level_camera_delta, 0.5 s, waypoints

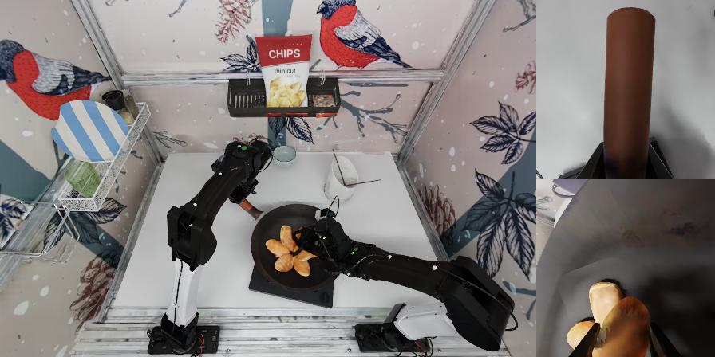R 101 784 400, -50 62 60, 75 66 -5, 41. L -115 701 509, -29 94 19, 59 2 81, 31. Camera 884, -1 77 64, 100 1 0

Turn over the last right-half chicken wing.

R495498505504498502493 L500500500500500500493
